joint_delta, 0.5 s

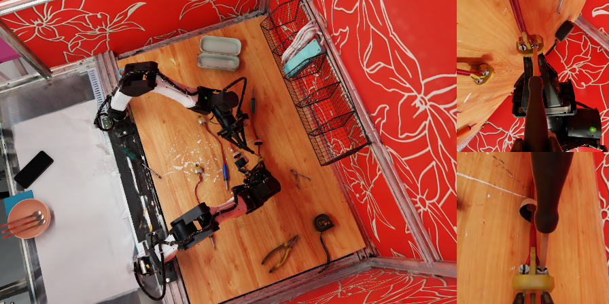R joints 12 121 71 5 -39 -84, 474 -104 57, 43 72 -55, 74 6 67, 14. L joints -24 118 73 12 44 -103, 425 -16 116, 26 -89 -38, 67 -11 74, 18. Camera 246 -350 1400, 9 24 -97, 94 -33 1

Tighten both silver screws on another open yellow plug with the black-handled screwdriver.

R497501502500498499493 L499531619296501701487
